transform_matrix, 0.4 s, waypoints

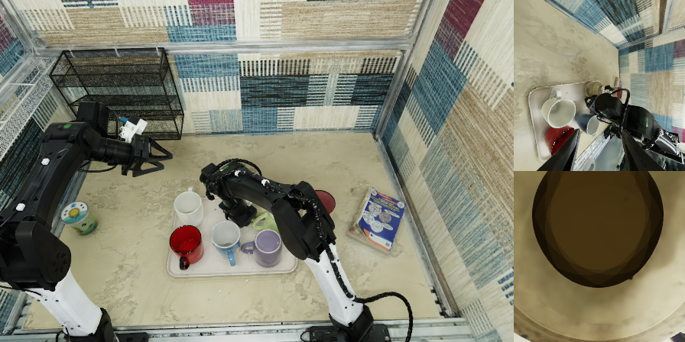R 338 -40 37, 12 -16 -98, -72 -69 3, 33. L 383 159 272, 23 -78 -58, -8 -61 79, 56. Camera -152 -79 870, 63 -1 -77, -3 -100 -2
right matrix: 0.685 -0.719 0.118 0.338 -0.702 -0.695 -0.158 -0.040 0.196 0.025 -0.980 0.037; gripper: 0.033
left matrix: 0.970 -0.079 0.231 0.383 0.137 -0.606 -0.784 0.159 0.202 0.792 -0.576 0.272; gripper: 0.056

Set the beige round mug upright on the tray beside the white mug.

right matrix: 0.684 -0.718 0.127 0.341 -0.704 -0.696 -0.140 -0.041 0.189 0.006 -0.982 0.037; gripper: 0.000
left matrix: 0.943 0.305 0.132 0.431 0.239 -0.342 -0.909 0.167 -0.232 0.889 -0.396 0.274
